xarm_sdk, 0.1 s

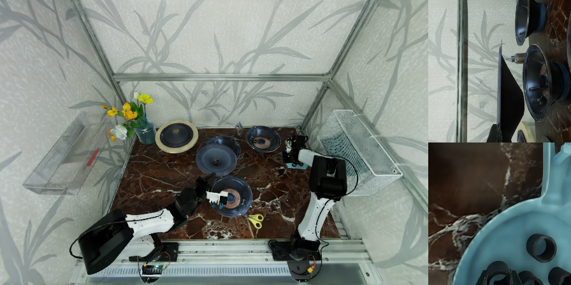R 481 -407 21, 50 -19 -85, -4 -98 20, 21. L 268 50 188, 84 -54 -8, -6 5 -100, 2. Camera -116 47 890, 64 0 -77, 0 -100 0
right.set_servo_cartesian([480.9, -407.1, 20.7, 166.9, -29.6, 4.2])
right.set_gripper_position(181)
left.set_servo_cartesian([268.3, 49.6, 188.4, -94.3, 0.8, -123.2])
left.set_gripper_position(17)

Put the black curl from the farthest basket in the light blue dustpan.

right.set_servo_cartesian([489.8, -411.2, 27.7, 166.8, -31.7, 4.6])
right.set_gripper_position(143)
left.set_servo_cartesian([268.3, 49.5, 188.5, -94.4, 0.7, -123.2])
left.set_gripper_position(4)
